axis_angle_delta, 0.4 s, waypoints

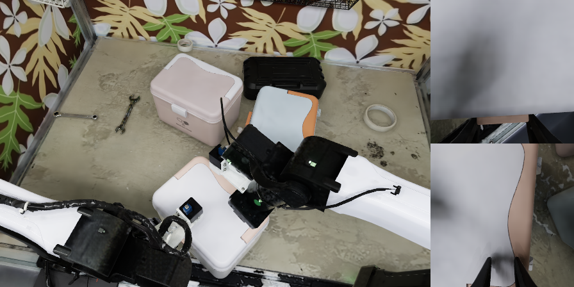R 125 -32 170, 11 30 -95, 83 -55 -8, 30. L 38 90 118, 38 -27 -89, -60 -80 -1, 53. Camera -104 -12 755, 52 8 -85, 16 -99 0

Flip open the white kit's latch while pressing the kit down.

right position: -0.1 0.0 -1.3; rotation: -0.72 0.69 0.10 2.0; gripper: 3.0
left position: 0.5 -0.1 0.2; rotation: -0.45 -0.68 0.58 2.4; gripper: 5.2
